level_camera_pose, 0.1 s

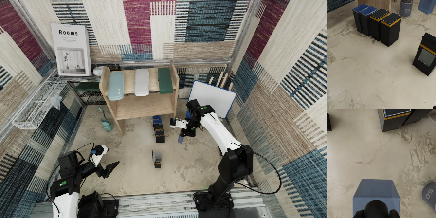R 111 719 413, -37 92 6, 15 -1 99, 23. L -264 689 264, 63 43 64, 71 1 -71, 92. Camera 900, 0 77 64, 100 0 0
R528680353463592506515499599023 L434672316563543564571501429092

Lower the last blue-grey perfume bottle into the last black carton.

R523669347459591509515497599017 L434672316564543564571501429092
